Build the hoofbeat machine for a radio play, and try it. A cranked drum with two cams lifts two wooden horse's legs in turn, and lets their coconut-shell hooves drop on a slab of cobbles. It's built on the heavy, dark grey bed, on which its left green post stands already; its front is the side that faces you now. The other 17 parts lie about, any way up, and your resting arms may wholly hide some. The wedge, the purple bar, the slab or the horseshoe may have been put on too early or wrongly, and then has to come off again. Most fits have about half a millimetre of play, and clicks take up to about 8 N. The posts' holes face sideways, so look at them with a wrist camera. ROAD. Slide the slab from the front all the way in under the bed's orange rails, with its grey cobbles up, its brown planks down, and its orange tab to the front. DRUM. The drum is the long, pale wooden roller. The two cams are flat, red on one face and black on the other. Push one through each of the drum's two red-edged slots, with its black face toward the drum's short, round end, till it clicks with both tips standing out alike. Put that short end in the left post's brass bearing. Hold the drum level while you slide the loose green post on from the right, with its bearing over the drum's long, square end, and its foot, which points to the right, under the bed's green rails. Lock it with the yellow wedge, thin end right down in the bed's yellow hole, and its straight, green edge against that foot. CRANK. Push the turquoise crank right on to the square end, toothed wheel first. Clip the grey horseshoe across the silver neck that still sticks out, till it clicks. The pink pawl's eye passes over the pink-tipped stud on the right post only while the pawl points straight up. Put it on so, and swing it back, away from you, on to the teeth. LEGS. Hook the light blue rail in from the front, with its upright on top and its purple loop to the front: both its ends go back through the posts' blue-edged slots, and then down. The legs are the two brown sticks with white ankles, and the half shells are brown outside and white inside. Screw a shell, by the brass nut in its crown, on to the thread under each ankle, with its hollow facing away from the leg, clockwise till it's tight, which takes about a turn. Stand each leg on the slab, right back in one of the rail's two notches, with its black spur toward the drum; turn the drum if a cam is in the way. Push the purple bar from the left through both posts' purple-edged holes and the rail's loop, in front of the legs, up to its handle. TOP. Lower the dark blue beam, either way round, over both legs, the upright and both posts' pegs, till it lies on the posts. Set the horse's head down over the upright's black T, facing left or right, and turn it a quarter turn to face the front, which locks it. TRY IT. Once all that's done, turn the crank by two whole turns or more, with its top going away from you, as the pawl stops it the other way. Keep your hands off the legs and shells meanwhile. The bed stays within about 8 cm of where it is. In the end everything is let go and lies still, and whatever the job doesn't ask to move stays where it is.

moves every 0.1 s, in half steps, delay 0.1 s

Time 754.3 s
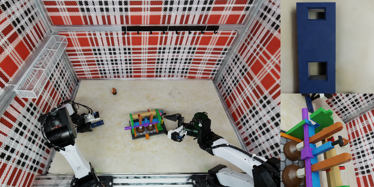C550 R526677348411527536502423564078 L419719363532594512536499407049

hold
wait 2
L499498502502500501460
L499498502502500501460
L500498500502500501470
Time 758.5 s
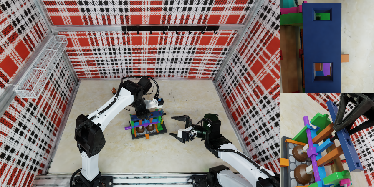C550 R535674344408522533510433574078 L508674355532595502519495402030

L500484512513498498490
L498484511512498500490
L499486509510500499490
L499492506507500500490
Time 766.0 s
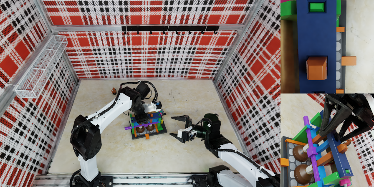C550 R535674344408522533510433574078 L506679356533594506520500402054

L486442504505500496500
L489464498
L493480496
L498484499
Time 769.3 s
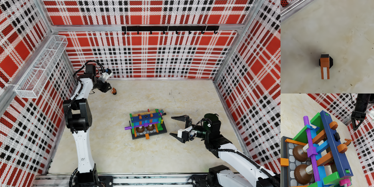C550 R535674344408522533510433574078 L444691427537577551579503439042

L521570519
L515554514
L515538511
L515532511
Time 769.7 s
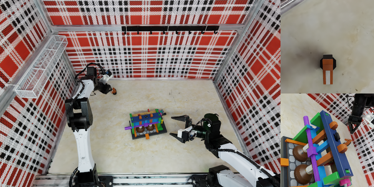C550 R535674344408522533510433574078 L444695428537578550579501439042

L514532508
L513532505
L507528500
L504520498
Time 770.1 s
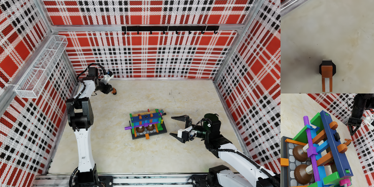C550 R535674344408522533510433574078 L445698429538577551579501439042

L499508497
hold
hold
hold
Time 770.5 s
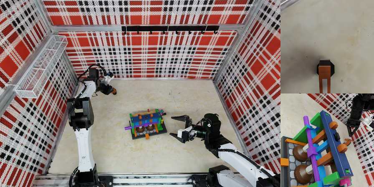C550 R535674344408522533510433574078 L446699429538578550580500439042

hold
L505516507
L510532518
L517546526499498502500
L523550532
L519530534
L513508540507498504500
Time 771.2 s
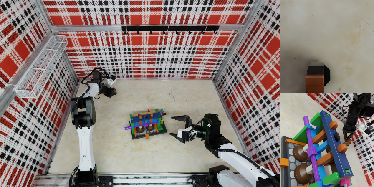C550 R535674344408522533510433574078 L449710430539580546579497439042

L507494539510498503500
L504494537510498503500
L502494524505498503491
L499492518504498505491
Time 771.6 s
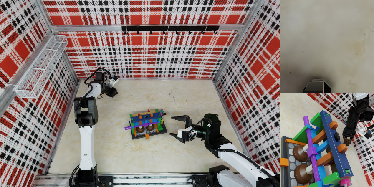C550 R535674344408522533510433574078 L451713434539579547579497439040

L497486517504498505495
L495482513504498505500
L495482513505498503500
L497488510
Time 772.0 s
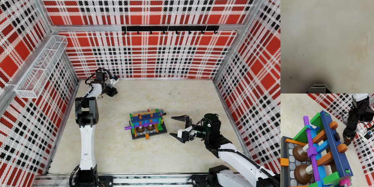C550 R535674344408522533510433574078 L451713435539579548579498439033

L496490507
L497492505
L499496502
hold
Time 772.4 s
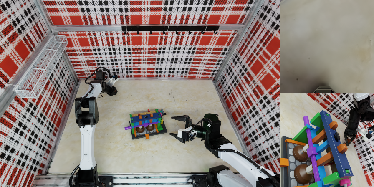C550 R535674344408522533510433574078 L451712436538578550579500439033

hold
hold
L501502498498500499467
L501502498498500499467
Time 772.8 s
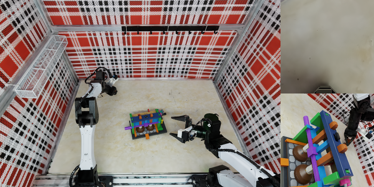C550 R535674344408522533510433574078 L451712436537578550580500439023

L501502498498500499487
L501500498500500500487
L501502498500500500487
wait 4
R494498510521508492500 L500480496497500501490
R488494521545514482500 L501460494
R482490527565520476500 L512446488497502501490
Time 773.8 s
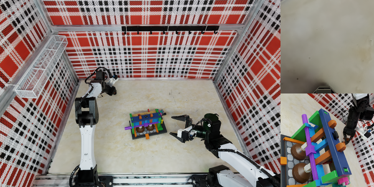C550 R534674345410523537510428569078 L451711436537579548580499440014

R480484530576524473500 L520434489500504500490
R482488522564520477500 L546420476503512499490
R485490514550514485500 L568402468507516500490
R494490510533510491500 L593376448510524499490
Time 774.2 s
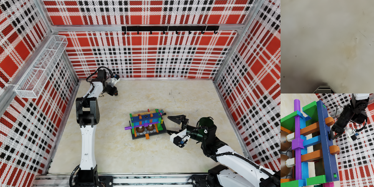C550 R530674347414522547504412548078 L455710433539581544578497437014

R498490508521506496500 L611362428511530497490
R500488507513504498500 L614366409510532499490
R499490502509502501500 L611380398506534497490
R497492501506502501500 L601394387504534498490
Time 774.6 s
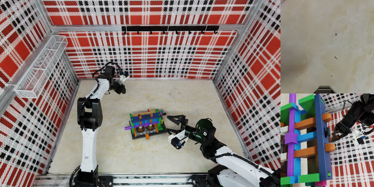C550 R530674348417520551502408540078 L473693423544580541569499427014

R496492500506500501500 L595402382502534497490
R497494498 L586408372502534497490
L583408366503536495490
L577412357503536495490
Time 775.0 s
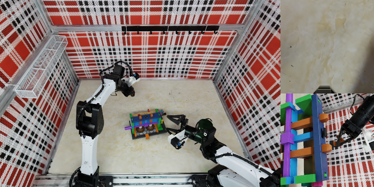C550 R530672348417518552503407537078 L490681405551580533556499417014

L570414353503538495490
L560420345503538495490
L552426343503538495490
L538438351500534496490
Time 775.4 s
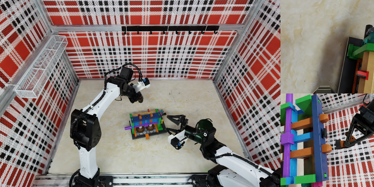C550 R530673348417518552503407537078 L503670383557579524539500408014

L530446362500532496490
L517460392500526496490
L508472414500520496490
L503492444503514495490
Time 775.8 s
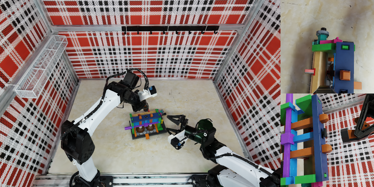C550 R530673348417518552503407537078 L509662363560578516526500403014

L501508463503510495490
L501518478503508495490
L503518490504506493490
L505502496507506492490
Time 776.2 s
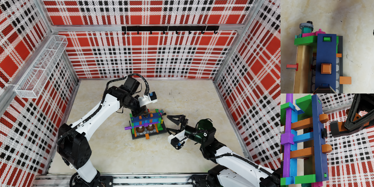C550 R530673348417518552503407537078 L508668357559580512523497403014

L506488497508506491490
L506480497510506492490
L505482496507506492490
L503482495507506492490
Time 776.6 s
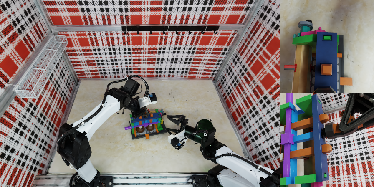C550 R530673348417518552503407537078 L508668357560579512523498403014

L503482495507506492490
L503482495506504494490
L502486497505504496490
L501492498
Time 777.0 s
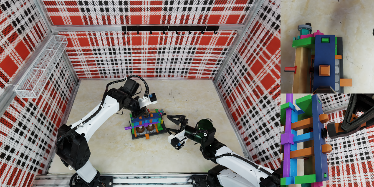C550 R530673348417518552503407537078 L509667357562578513521500402014

hold
hold
hold
L496506502499498497490
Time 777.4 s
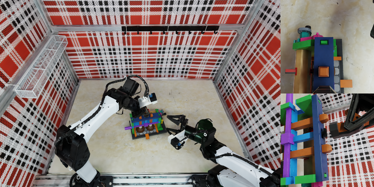C550 R530673348417518552503407537078 L509666356562577513520500402014

L495510504
L496512502
L498508503
L498502503
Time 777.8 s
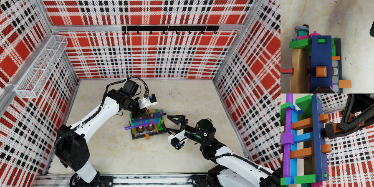C550 R530673348417518552503407537078 L509668356563577512519500402014

L498498503
L497496505
L498496503
L498496503
